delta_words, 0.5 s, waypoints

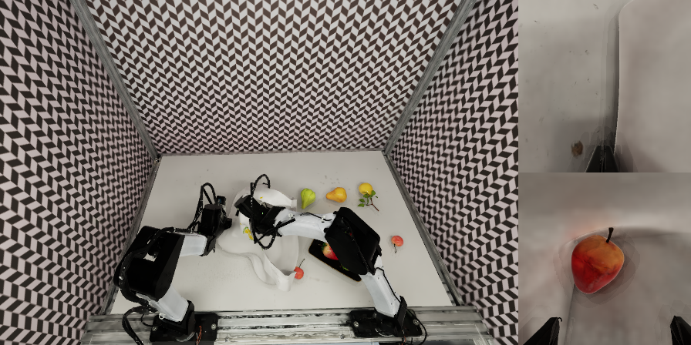R -41 820 491, -20 68 70, 91 39 -12, 82. L -154 865 462, 14 71 69, 98 -1 -20, 2. Camera 889, -1 77 63, 100 2 0

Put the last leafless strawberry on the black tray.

R left 14 down 16 away 63 tipnear 9 ccw 1 tipright 4 open 1 L close 2
